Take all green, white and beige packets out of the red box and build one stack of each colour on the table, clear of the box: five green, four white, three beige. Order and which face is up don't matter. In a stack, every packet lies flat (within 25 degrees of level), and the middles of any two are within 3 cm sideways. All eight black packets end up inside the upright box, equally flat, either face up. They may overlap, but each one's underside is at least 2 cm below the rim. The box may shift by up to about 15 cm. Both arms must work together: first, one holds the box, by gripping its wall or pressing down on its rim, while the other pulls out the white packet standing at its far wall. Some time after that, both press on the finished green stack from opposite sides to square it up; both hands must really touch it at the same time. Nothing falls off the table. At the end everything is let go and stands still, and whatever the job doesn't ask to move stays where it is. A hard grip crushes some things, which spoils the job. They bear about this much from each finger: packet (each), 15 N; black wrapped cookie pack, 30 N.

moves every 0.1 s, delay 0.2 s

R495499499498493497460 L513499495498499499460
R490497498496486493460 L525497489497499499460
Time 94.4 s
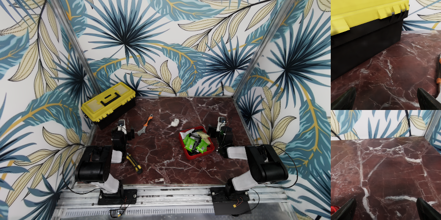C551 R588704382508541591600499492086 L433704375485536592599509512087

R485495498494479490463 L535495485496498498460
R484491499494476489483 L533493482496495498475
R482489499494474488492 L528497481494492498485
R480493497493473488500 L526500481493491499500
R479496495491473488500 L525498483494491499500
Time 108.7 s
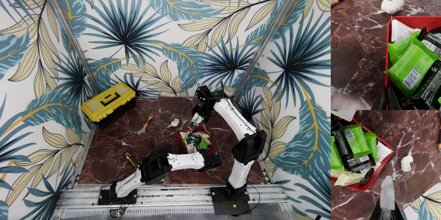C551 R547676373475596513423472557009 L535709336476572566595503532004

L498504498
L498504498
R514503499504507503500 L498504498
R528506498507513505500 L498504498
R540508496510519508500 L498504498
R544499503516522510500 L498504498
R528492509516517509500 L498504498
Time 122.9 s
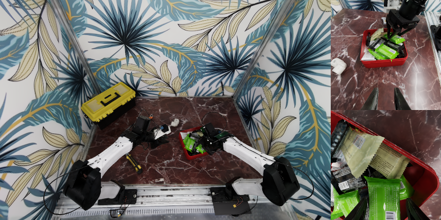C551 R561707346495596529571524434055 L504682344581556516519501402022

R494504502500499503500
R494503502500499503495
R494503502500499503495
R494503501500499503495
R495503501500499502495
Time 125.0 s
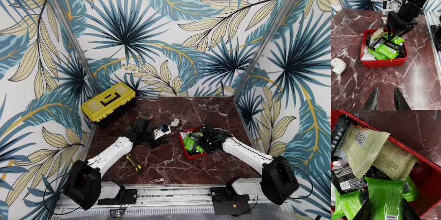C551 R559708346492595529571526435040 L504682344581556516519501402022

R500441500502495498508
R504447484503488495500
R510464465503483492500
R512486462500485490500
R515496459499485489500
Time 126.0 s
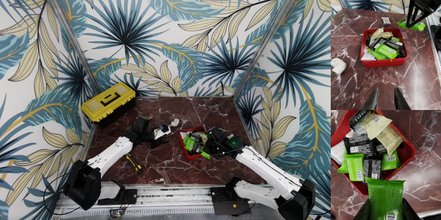C551 R561691332491595531587523456039 L504682344581556516519501402022

R516520467505477485500
R514529478506478485500
R512535486506478486500
R508524496506485490500
R502519504507486493500
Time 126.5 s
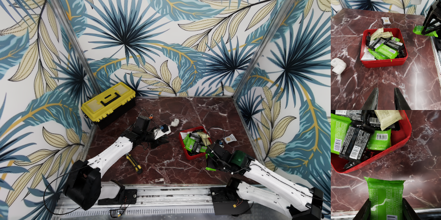C551 R566700316495594533599510486039 L504682344581556516519501402022

R498516509508487495500
R498520507507487495500
R498517507507488496500
R496508508507491498500
R496505508506494500500
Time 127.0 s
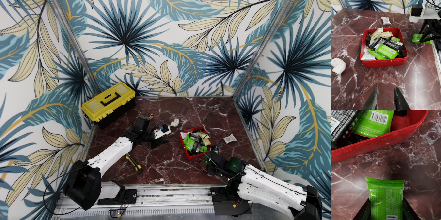C551 R569712314498594534600501504039 L504682344581556516519501402022

R496504507505496500500
R498506506505498500500
R499506505504498500500
R498505505504499500500
R498504506504498500500
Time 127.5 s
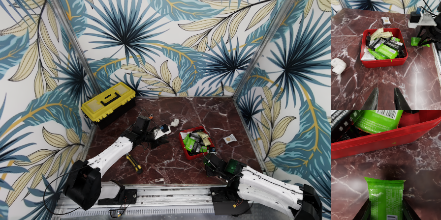C551 R568716315497593536600500510039 L504682344581556516519501402022

R498504506504499500500
R499502505504499500500
R499500505503500500500
R499498505503500500500
R500497504503500499500
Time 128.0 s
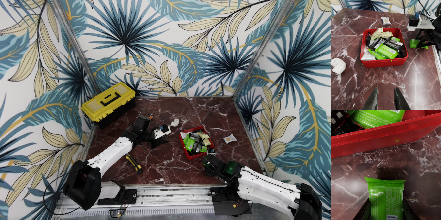C551 R568719315496593537599500511039 L504682344581556516519501402022

R501497504503500499500
R501497504503500499500
R500497503
R500498502
R499498502
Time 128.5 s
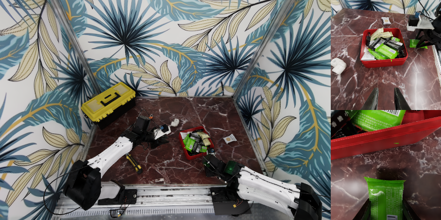C551 R568719316497592538599499511039 L504682344581556516519501402022

hold
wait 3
R499502500
R499505500
R499508500
R500510499
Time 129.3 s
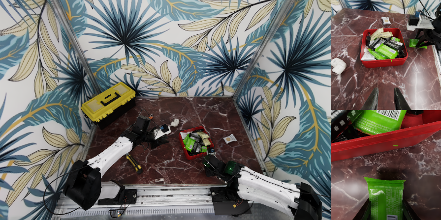C551 R567719317497592540599499511039 L504682344581556516519501402022

R500509498
R500506499
R501504499499500500514
R502504499499500500514
R503504498499500499508
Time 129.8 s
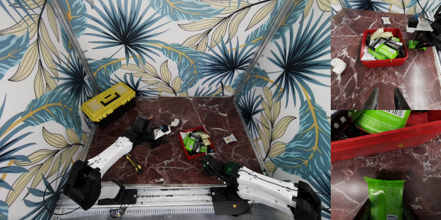C551 R567720317496591540599499512042 L504682344581556516519501402022

R503504497
R502503498
R502502499
R502489499499500500527
R501475499499498501527
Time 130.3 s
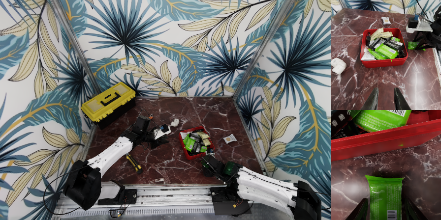C551 R567721317496591540599499512052 L504682344581556516519501402022

R499459502499491503514
R495448506499484505500
R494450510498478505500
R492457512496472504500
R486464518495469504500
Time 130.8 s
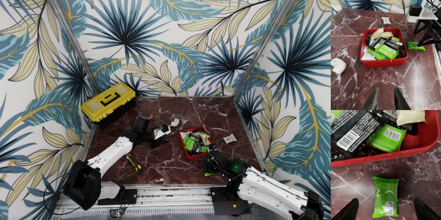C551 R567709320490590542598503517079 L504682344581556516519501402022

R479465524495466506500
R473465530497464508500
R471463533499465510500
R471469531500465511500
R473473527501466512500
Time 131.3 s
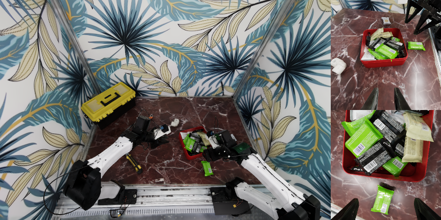C551 R565696332478592532590507543079 L504682344581556516519501402022

R479482514501474510500
R481493508500475510500
R483499505500475510500
R486499505500481509500
R487501503501484509500
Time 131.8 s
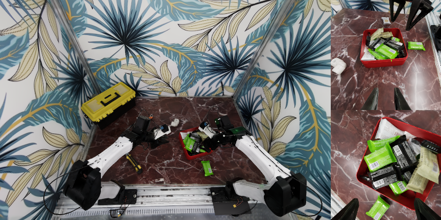C551 R559691342462590521572514568079 L504682344581556516519501402022

R487499501502486509500
R489502501501488508500
R490505500500490507500
R491505499500491507500
R491505498500492507500
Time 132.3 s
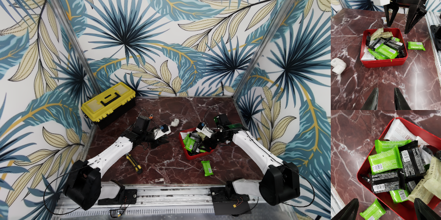C551 R557695343456589513559518579079 L504682344581556516519501402022

R492506498499493507500
R492506498499493507500
R493503498499495507500
R493499498499496506500
R493497498499497506500
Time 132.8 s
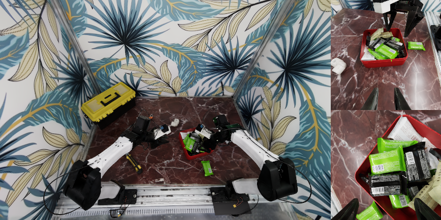C551 R557698343453588510552519583079 L504682344581556516519501402022

R493497498499498505500
R493497498498498505500
R494497498498499505500
R495497498498499504500
R496497499499499503500
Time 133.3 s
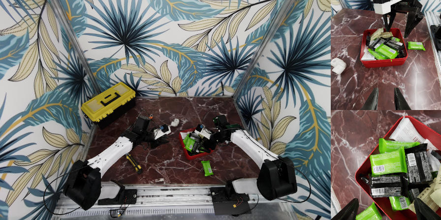C551 R556698343451587509550519584079 L504682344581556516519501402022

R498498499
R499498500
hold
hold
hold
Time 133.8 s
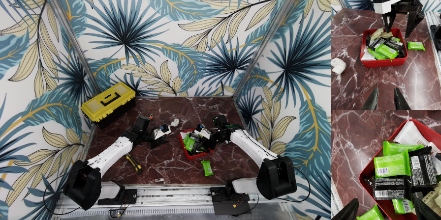C551 R555698343448585508548522585079 L504682344581556516519501402022

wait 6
R501504500
R501507500
R501508500
R501510499
R501513498500500498500
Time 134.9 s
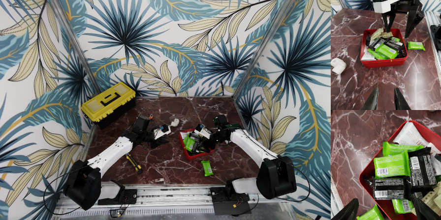C551 R555698343448585508548522585079 L504682344581556516519501402022

R501514498
R501515499
R501515499
R501515499
R501515498
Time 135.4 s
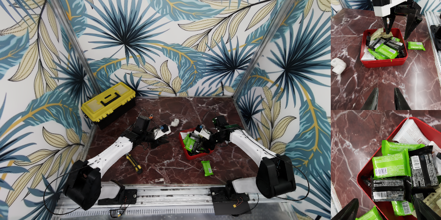C551 R555700343448585507548522585079 L504682344581556516519501402022

R501515499500500497500
R501514498
R501515498
R501515497
R500515497
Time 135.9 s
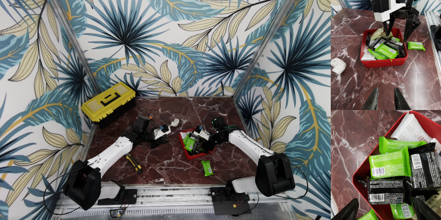C551 R555703343449586507549522584079 L504682344581556516519501402022

R500515497
R499515497
R499514496
R499515496
R499515496
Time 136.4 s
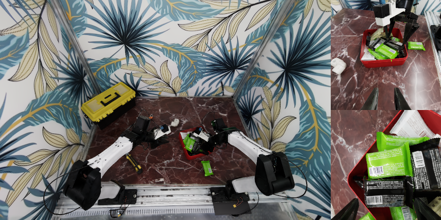C551 R555706343449586507549522584079 L504682344581556516519501402022

R499513496
R499511497
R499509497
R499509497
R499508496
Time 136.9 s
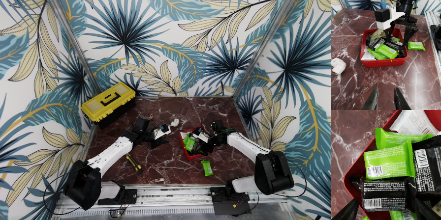C551 R555708342449586508549521585079 L504682344581556516519501402022

R499508496499500498495
R500508495499500498495
R500508496499500498495
R500506496500500499495
R500504498500500499495
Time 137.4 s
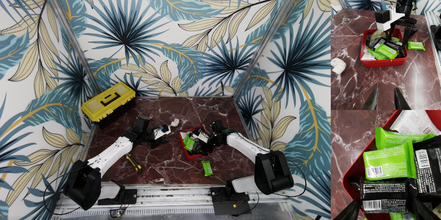C551 R555709342449586507548521585075 L504682344581556516519501402022

R500503498500500499495
R500501498499500499495
R500501497
R500501497
R500500498
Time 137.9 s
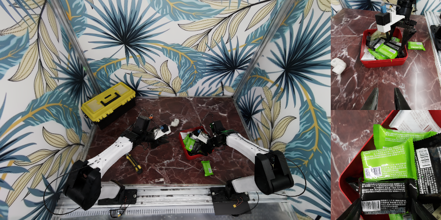C551 R555710342450586508549520585069 L504682344581556516519501402022

R500500498
R500500498
R500500498
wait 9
R500490499500500501495
R500481499500500501508
R500459499
R499439501501501501495
R509440514503507500495
R519454524504513498500
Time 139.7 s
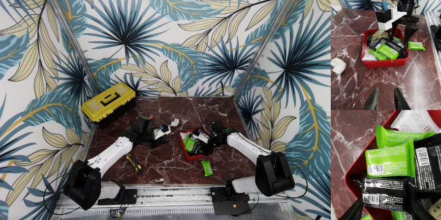C551 R555705341451587506549522584065 L504682344581556516519501402022

R522476522501515497500
R528490528501516496500
R531495536503516496500
R535497544505516496500
R537497548507516496500
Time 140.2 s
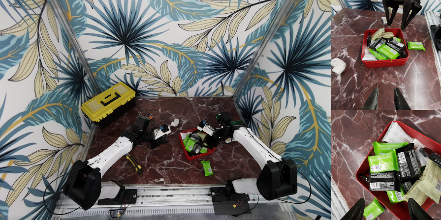C551 R560693345454588511559521578062 L504682344581556516519501402022

R537495550508516496500
R537495552509516496500
R538494554510516495500
R538494554510516495500
R539494554510516495500
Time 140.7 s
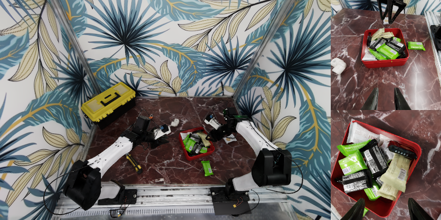C551 R572696357461591516574520564062 L504682344581556516519501402022

R540495554510517494500
R542496554510517494500
R542497553510517494500
R541503552510519494500
R540510549510520493500
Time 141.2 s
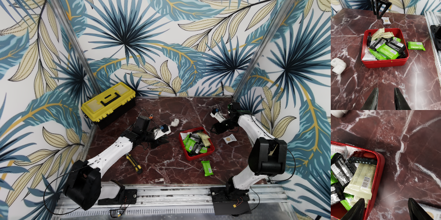C551 R583698371469592524585515550062 L504682344581556516519501402022

R536511544510519493500
R531516539510519493500
R526518534510518493500
R522521528510517494500
R519519525509515494500
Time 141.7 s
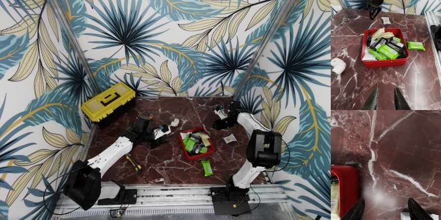C551 R592706381480593530594510533062 L504682344581556516519501402022

R518512525510512495500
R515507526510509496500
R512505524510506496500
R510505521509505497500
R509504518508504497500
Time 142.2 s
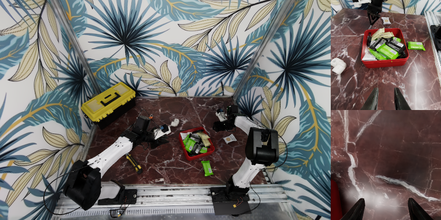C551 R595714382488594533598506521062 L504682344581556516519501402022

R508503518508503497500
R508503518508503497500
R508504518507502497500
R508501518507502498500
R508498518507502498500
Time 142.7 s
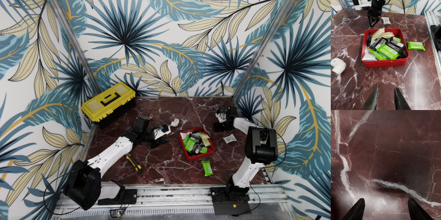C551 R596718383489593534598504518062 L504682344581556516519501402022

R508496517508502498500
R508495517507502498500
R507495516507502498500
R507495516507502498500
R507495515506502498500
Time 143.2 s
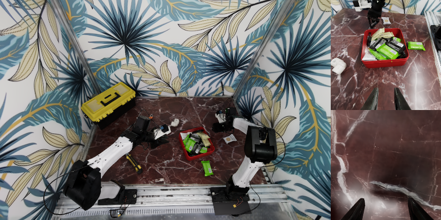C551 R596720384489593535598504518062 L504682344581556516519501402022

R506496512505502498500
R505496508503501499500
R503496506
R502497504
R501497503
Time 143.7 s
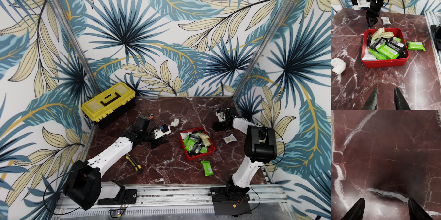C551 R597719387491592539598502517062 L504682344581556516519501402022

R500498501
hold
hold
hold
R497477496497493499523
R495455494493486499523
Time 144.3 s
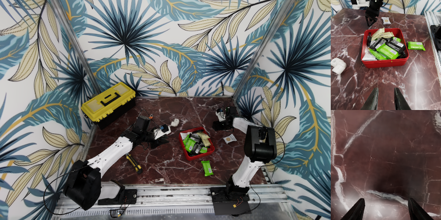C551 R597719388491591540598502517062 L504682344581556516519501402022

R487443485491480499512
R477444471488476500500
R468464452484476500500
R463476445483477501500
R460483446485479501500
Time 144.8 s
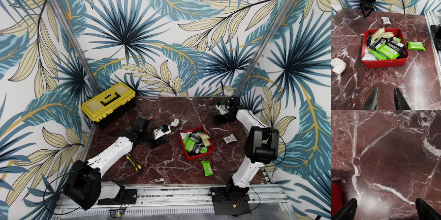C551 R596702389489593535595499532084 L504682344581556516519501402022

R461486449488481501500
R462487452490483501500
R463491452491484501500
R473496459492488501500
R474499459491489501500
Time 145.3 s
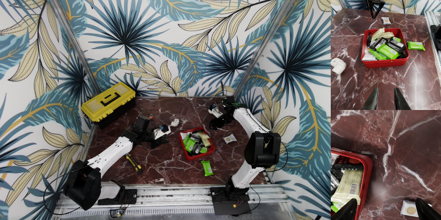C551 R583696375484597519585503553084 L504682344581556516519501402022

R473499459491488501500
R467498454491486501500
R475497460493489501500
R476496460493490501500
R476497459492490500500
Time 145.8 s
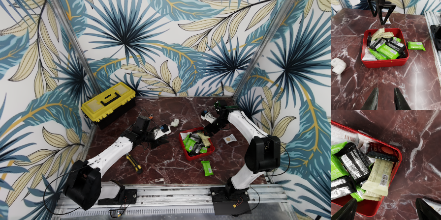C551 R573696365483598510577507564084 L504682344581556516519501402022

R472498457491488500500
R477498460491490500500
R484501464492492500500
R488504468492494500500
R489505470492494500500
